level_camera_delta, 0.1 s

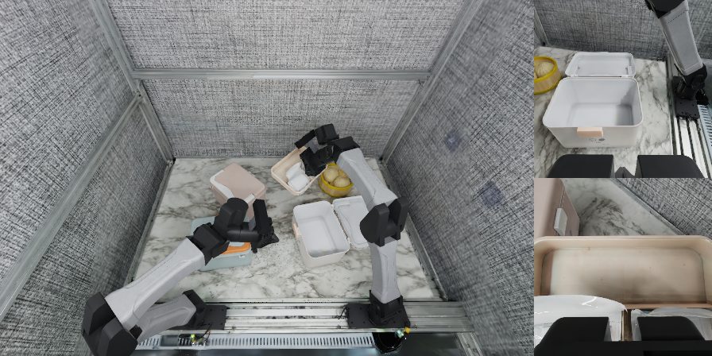R 168 704 595, -44 81 40, 68 1 73, 1. L 27 682 301, 89 43 16, 18 -2 -98, 0. Camera 900, 0 77 63, 100 0 0

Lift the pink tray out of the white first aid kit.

R491547508492517495499 L500500500500500500500
